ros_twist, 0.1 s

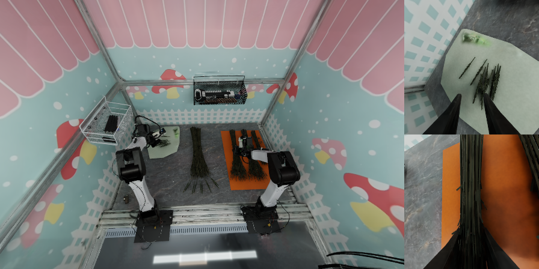R 422 -246 31, 60 19 -78, -9 -95 -30, 37. L 510 349 92, 62 -25 -74, -71 -57 -41, 39. Camera -126 55 884, 65 -4 -76, -5 -100 2

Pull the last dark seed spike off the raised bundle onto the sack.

right_twist: {linear: {x: 0.000, y: -0.003, z: -0.004}, angular: {x: 0.00, y: 0.03, z: -0.01}}
right_gripper: {position: 0.000}
left_twist: {linear: {x: 0.000, y: 0.000, z: 0.000}, angular: {x: 0.00, y: 0.00, z: 0.00}}
left_gripper: {position: 0.039}
